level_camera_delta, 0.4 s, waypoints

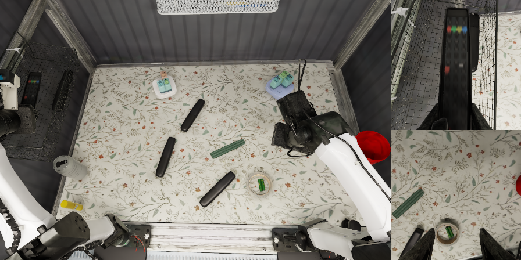R 245 678 277, 10 94 31, 96 -1 -29, 55. L -488 510 301, -25 75 62, 97 24 9, 35. Camera 868, -6 90 43, 100 6 0

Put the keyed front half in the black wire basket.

R501499501500500500501 L494517500501497499465
